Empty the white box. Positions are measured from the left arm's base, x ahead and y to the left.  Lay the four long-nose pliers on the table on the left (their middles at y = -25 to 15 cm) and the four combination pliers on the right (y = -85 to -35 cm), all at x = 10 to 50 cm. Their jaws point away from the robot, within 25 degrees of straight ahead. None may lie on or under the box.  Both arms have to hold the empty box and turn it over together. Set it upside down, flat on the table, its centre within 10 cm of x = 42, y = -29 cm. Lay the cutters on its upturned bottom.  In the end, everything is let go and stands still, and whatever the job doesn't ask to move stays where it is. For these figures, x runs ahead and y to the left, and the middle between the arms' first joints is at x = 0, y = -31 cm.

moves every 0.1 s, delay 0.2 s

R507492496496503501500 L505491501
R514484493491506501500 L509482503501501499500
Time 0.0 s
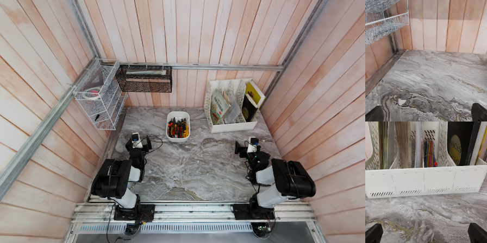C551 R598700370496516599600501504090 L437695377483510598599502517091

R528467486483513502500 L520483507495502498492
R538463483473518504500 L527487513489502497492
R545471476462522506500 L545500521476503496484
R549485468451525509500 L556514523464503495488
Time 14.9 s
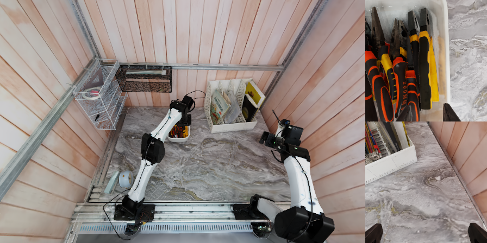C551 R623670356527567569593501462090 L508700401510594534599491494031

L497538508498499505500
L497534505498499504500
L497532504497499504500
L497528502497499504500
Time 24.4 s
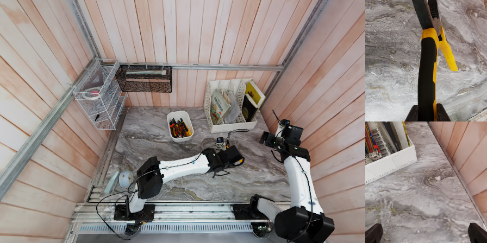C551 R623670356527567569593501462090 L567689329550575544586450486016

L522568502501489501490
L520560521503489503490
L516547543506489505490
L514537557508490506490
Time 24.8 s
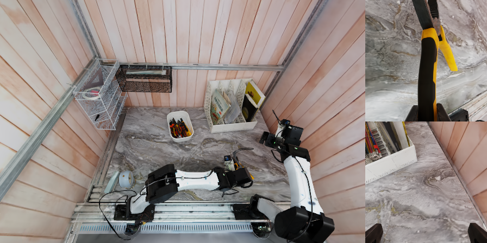C551 R623670356527567569593501462090 L579708315555575537582444491016

L510536559508492508490
L506537560508493510490
L504537557509494511490
L503537554509494512490
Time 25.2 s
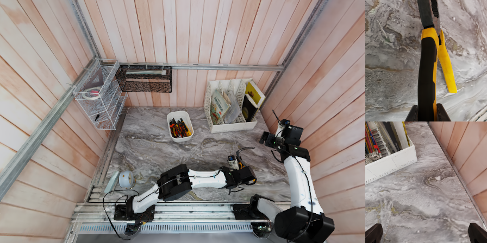C551 R623670356527567569593501462090 L590714323558573537579440495016

L500535549509494513490
L497534546508494514490
L492530544508494514490
L488527543508493514490
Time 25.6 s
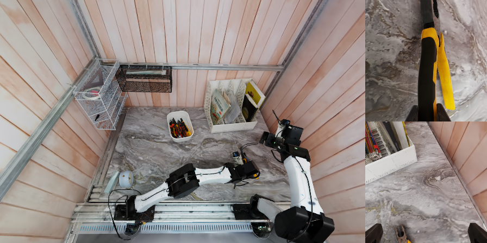C551 R623670356527567569593501462090 L600718330560570538577437494016

L484517541509493513490
L483509540509493512490
L479511536509493513490
L477516535508493513490
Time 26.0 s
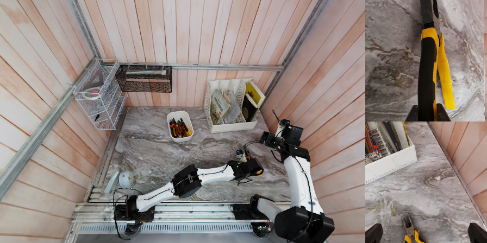C551 R623670356527567569593501462090 L605716333562569538576435494016

L473525533508492514490
L472531532507492515490
L472531533507492515490
L472531533508492515490
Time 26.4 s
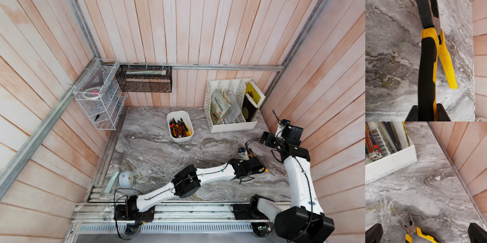C551 R623670356527567569593501462090 L607712334563567539575434493016

L473530531507492515490
L473529527506492515490
L475527521505492514490
L476524513505493513490
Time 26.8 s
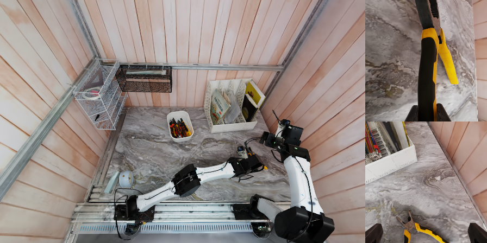C551 R623670356527567569593501462090 L606714338563567541575435492016

L477522509504494513490
L479522507503494512490
L480520506502495511490
L482519504501496510490
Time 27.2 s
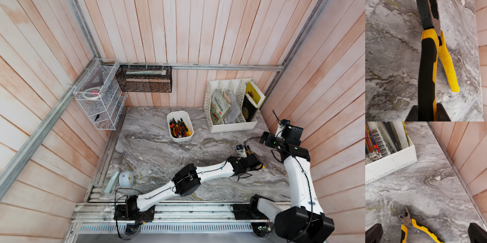C551 R623670356527567569593501462090 L605714341560566544577437491016

L485518501500497509490
L486517500499498509490
L486516500499498508490
L488515499499499507490
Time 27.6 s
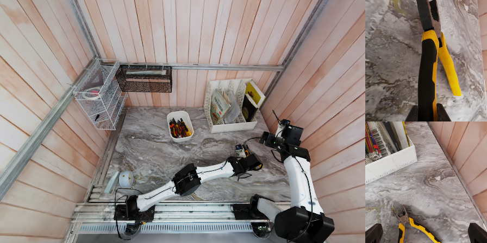C551 R623670356527567569593501462090 L604715342558567547578438492016

L488515499498499507490
L489514498498500507490
L489514498498500507490
L489513497498500507490
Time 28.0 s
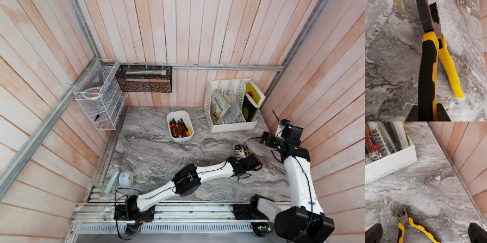C551 R623670356527567569593501462090 L603716342557567548578438493016

L490513497498500507490
L490513497498500507490
L490513497498500506490
L491512497498501506490
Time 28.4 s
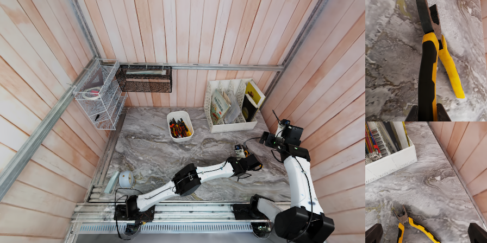C551 R623670356527567569593501462090 L603716343556567549579439493016

L491512497498501506490
L491512496498501506490
L491512496498501506490
L492511496498501506490
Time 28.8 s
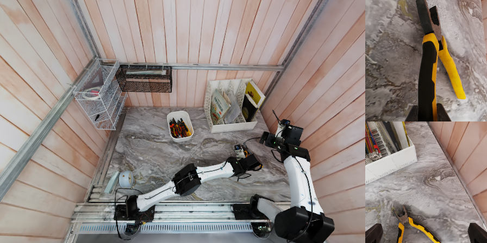C551 R623670356527567569593501462090 L603716343556567549579439493016

L492511496497501506490
L492510496497502506490
L493510496497502505490
L494510496497502505490
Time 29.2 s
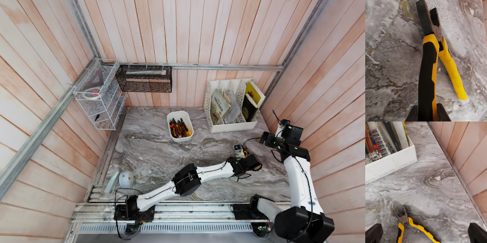C551 R623670356527567569593501462090 L602716343555567549580440493016

L494510496497502505490
L494510495497502505490
L495509496498502504490
L496509496498502504490
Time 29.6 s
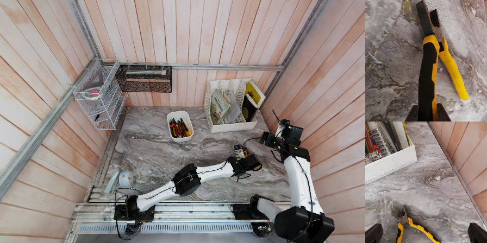C551 R623670356527567569593501462090 L602717343554568549580441494016

L496509496498502503490
L497509496498502503490
L498508495498502503490
L499507495498502502490
